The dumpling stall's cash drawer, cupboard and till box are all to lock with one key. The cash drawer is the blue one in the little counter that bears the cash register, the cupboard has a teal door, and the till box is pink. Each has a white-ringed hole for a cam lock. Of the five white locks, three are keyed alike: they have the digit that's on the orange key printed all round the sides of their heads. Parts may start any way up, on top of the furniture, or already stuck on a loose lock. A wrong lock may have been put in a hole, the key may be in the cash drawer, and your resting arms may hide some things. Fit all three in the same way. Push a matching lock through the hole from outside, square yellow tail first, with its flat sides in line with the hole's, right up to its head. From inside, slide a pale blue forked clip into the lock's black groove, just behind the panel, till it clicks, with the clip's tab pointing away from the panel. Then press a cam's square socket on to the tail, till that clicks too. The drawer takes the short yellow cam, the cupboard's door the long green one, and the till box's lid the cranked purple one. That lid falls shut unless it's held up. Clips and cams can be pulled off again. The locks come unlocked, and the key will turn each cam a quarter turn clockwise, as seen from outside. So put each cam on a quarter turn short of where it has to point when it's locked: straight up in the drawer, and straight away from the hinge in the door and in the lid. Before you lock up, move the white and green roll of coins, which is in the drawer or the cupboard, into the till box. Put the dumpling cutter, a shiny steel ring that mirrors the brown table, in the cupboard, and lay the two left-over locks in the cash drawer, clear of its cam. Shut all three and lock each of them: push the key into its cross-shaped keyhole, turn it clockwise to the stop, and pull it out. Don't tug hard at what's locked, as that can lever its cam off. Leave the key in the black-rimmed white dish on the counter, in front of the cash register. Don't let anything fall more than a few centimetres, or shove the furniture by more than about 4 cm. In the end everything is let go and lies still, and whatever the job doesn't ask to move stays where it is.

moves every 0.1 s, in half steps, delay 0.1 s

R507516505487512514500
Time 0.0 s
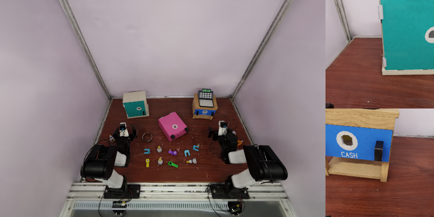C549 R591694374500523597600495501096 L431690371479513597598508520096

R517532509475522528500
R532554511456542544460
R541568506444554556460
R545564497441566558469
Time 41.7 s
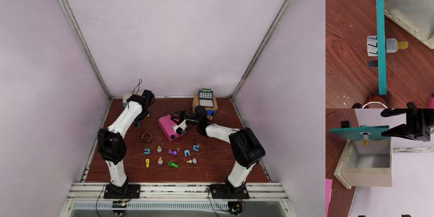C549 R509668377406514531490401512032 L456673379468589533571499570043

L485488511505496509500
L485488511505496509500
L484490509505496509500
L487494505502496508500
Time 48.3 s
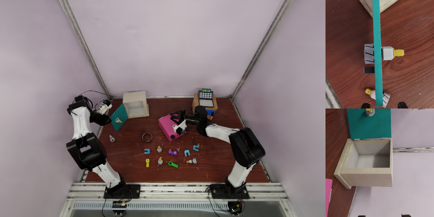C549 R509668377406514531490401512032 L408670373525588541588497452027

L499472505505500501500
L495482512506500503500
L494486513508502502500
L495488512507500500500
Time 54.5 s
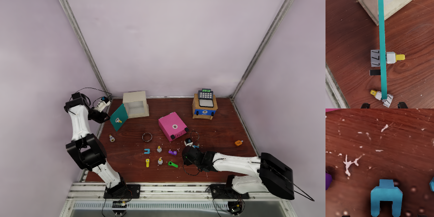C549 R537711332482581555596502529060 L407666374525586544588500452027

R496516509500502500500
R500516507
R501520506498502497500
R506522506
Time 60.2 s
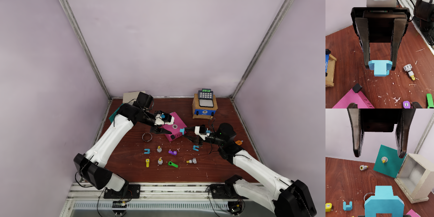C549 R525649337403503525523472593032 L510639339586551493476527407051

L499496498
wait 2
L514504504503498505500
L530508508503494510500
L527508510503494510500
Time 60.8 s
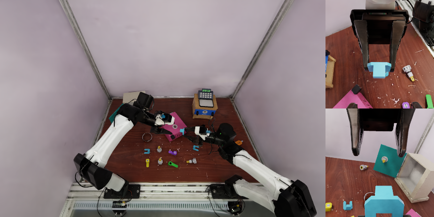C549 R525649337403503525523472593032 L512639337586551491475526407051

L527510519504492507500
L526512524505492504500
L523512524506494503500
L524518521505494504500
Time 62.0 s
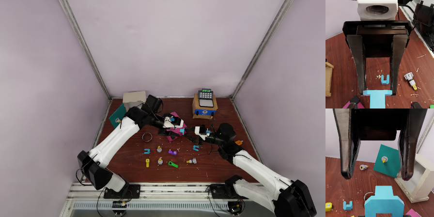C549 R525649337403503525523472593032 L520642336585552491474527407051

L507520519501494506500
L504520519501494506500
L504518519501494506500
L503518517501496506500
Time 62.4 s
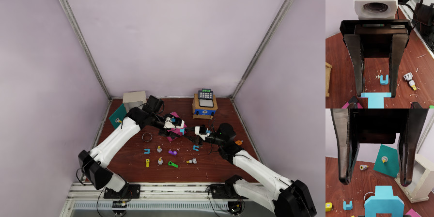C549 R525649337403503525523472593032 L520642336585552492474527407051

L504516514500496504500
L502510511
L500502504
hold
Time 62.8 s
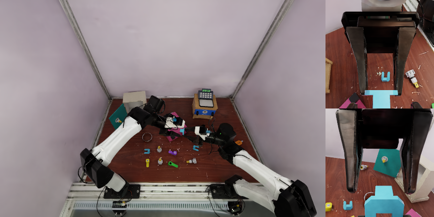C549 R525649337403503525523472593032 L521644338584554493475527407051

hold
hold
L499500498500500500460
L499500498500500500460
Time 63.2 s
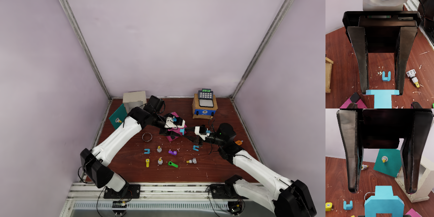C549 R525649337403503525523472593032 L521645338584554494476527407032

L499500498500500500467
L499498498500500500485
L499498498500500500486
L499498498500500500486
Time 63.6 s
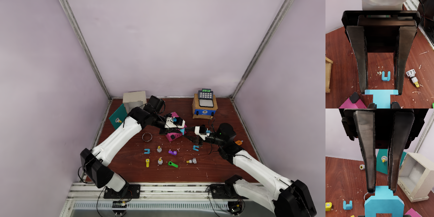C549 R525649337403503526524472593032 L521645338584554494475527407015

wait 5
R499500498500500500516
R500500500500500500516
R500500500500500500515
R499500498
hold
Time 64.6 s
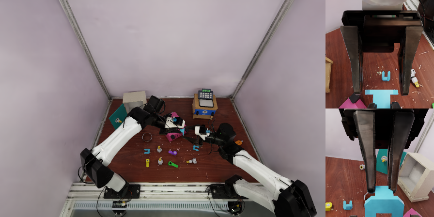C549 R525649337403503526524472593047 L521645338584554494476527407015

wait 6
R517514485494496497500 L476500510492484507490
R531530470488494495500 L449504520484466516490
R548526467490494494500 L426512536475444524490
R552516470492492498500 L411522550469426530490
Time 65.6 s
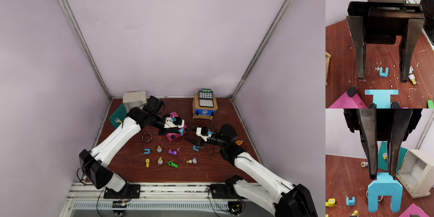C549 R529652334404506526524475594047 L516645339581559499484520403015

R543504482497496499500 L402528559464414530490
R532502488499498498500 L397534562464408530490
R514492496503496501500 L391534563465404527490
R503478505508496502500 L388534563468402525490
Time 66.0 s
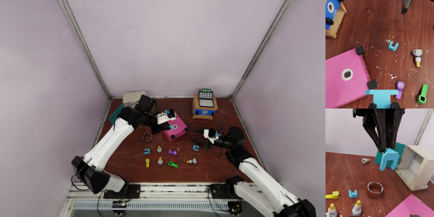C549 R536651333404505527525475593047 L502649347567571520524505403015

R496478505508496502500 L388538565470398524490
R496478505508496502500 L386544566472398523490
R498476504510496501500 L382540564477396520490
R498476504510498501500 L378534564483394519490
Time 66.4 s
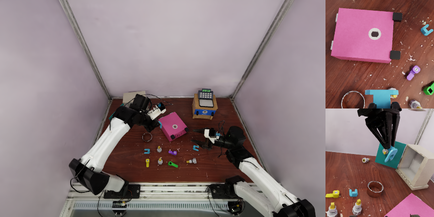C549 R536652333404506527524476594047 L486653355544582537566498425015

R498476504508498502500 L377526567492392514490
R498476504508498502500 L378520573498392513490
R499480503507498500500 L374520569502392511490
R498488501 L372522566504392511490
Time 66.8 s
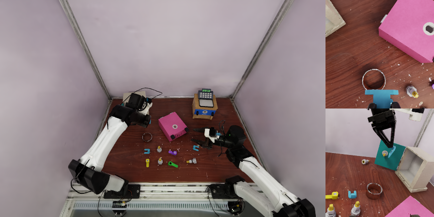C549 R536649334404504526524473593047 L469656363517585549594501466015

R500496500 L370522562509392511490
L369520558513392511490
L368518556520392511490
L368518551524392514490
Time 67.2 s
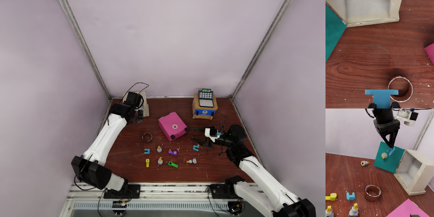C549 R536648334403504525523472593047 L452658369487584553599505516015

L368520547529394513490
L367520542532394516490
L370520539538396517490
L374518534542398520490
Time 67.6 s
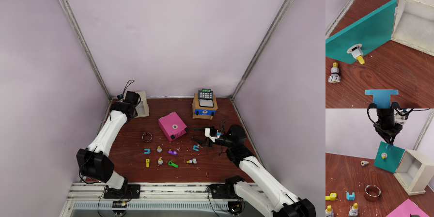C549 R536648334403504526523471593047 L435661375457576549579504562015

L388524530539410519490
L402530527537422520490
L426546524521448516490
L449560523506472510490
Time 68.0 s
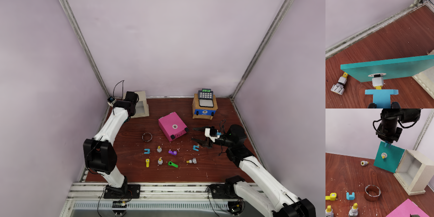C549 R536648334403504526523471593047 L423666380437566540550496586015

L467560515495488507490
L477556509491494508490
L484538505491496508490
L483526503492496507490
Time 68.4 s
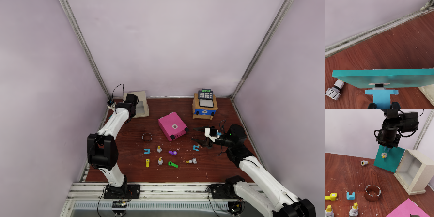C549 R536648334403504526523472593047 L421673381435566537547497588015

L484518500495496507490
L484516500495496507490
L483516498492496507490
L483514498492496507490
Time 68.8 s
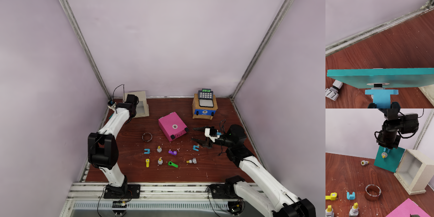C549 R536648334403504526523472593047 L421674382435566537547497588015

L485512497492496507490
L487508498497498506490
L492500498
L495498499
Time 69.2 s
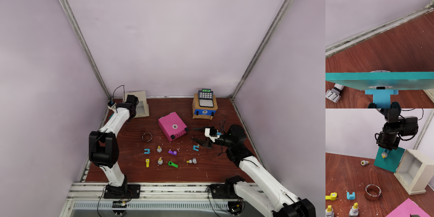C549 R536648334403504526523472593047 L420676382433566535546500589015

L497496499
hold
hold
hold
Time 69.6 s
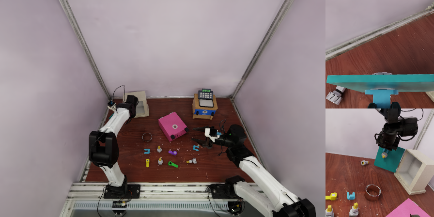C549 R536648334403504526523472593047 L419676382432565534546501589015

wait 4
L499498503500498500490
L497502506
L494504506
L495508507
L497508506
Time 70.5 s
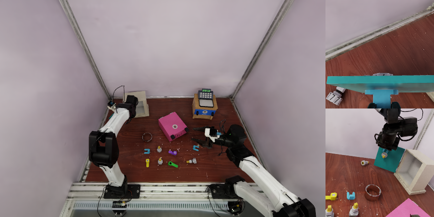C549 R536648334403504526523472593047 L418676382432565534546501589015

L500508507
L499510505
L500510504
L500510504
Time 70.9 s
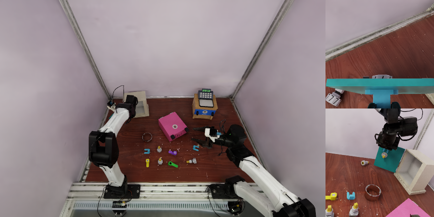C549 R536648334403504526523472593047 L418676382432565535545500589015

L500510504
L499510503
L499508503
hold
hold
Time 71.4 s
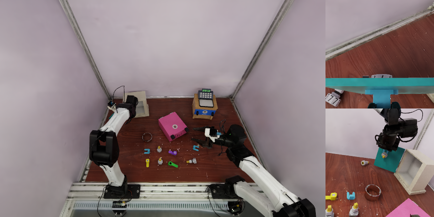C549 R536648334403504526523472593047 L418677382432565534545501589015

hold
L499500503499498498490
L499502503
L499504503
L498500504
L498498504
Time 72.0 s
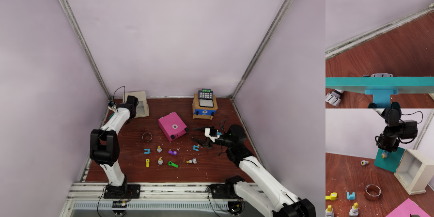C549 R536648334403504526523472593047 L418678382432565533545503589015

L498502504501498497490
L498504504
L498506504
L498506504499498498490
L498506504
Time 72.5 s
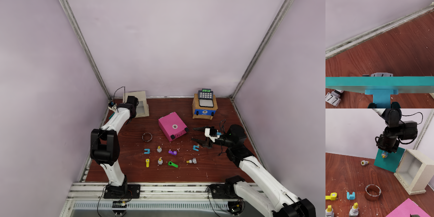C549 R536648334403504526523472593047 L418679382432566532545503589015

L497508502
L497506502501498497490
L497506502
L497508502498498497490
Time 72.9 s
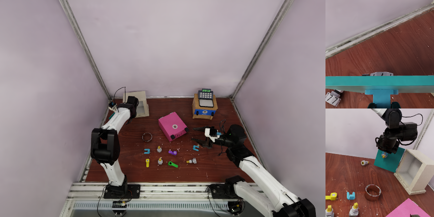C549 R536648334403504526523472593047 L418681383432566531545504589015

L497508502
L497506502
hold
hold
hold
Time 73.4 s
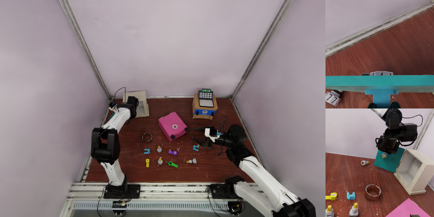C549 R536648334403504526523472593047 L418681383432567531545505589015

hold
hold
hold
hold
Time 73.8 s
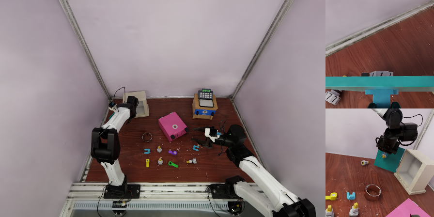C549 R536648334403504526523472593047 L418681383433568531545504589015

L498506501504498502490
L498510504505500504490
L500518500503500505490
L501526497501500506490
L501530495498502504490
L504532491494502501490
L507534489491502501490
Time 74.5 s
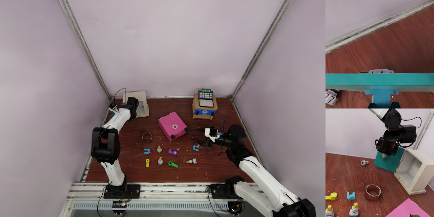C549 R536648334403504526523472593047 L418684383433568531545504589015

L510536485489504497490
L510532485489504497490
L510532485489504497490
L507522489493502500490
L503512494497502502490
L502506496500500504490
L501500497503500505490
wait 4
R488534500476504495500 L501500497503500505527
R477568500454510488500 L501500497503500505527
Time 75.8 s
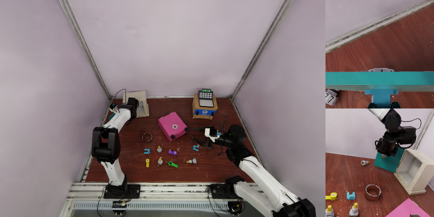C549 R536649334404505526524473593047 L418685383432567531545505589019

R466608490435514475500 L501500497502500503521
R461634481427516466500 L505498497
R468652470428520452500 L514482492500500500500
R475662461434524441500 L518472487499498498500
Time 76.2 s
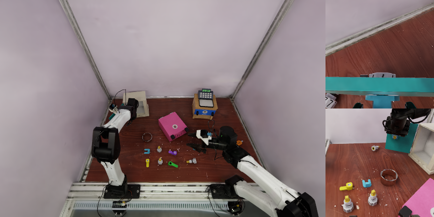C549 R529665330406526524524498597047 L417685383431565531543504590040

R491658449447524429500 L522466490501498497500
R507652445460524424500 L525462495503500498500
R519632445481522421500 L522476499502504499500
R523610447499518422500 L516492495498506501500
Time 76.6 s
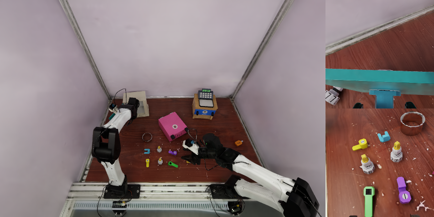C549 R525689318424562518530510595047 L419683382430565530542504591040

R507578464509512444500 L511492496497506499500
R490552483512510465500 L509492495
R482532501510508485500 L510492497
R477520504505502497500 L510492497
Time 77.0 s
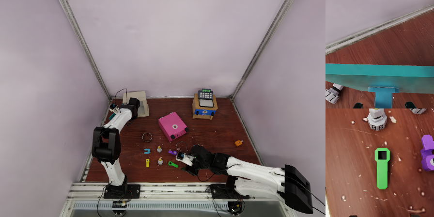C549 R526702310443581518531500595047 L419683382430565530542504591040

R479506508503502505500 L510492497
R482498506501502506500 L510492497
R486492504501502506500 L510492497
R488492503501502506500 L509492495
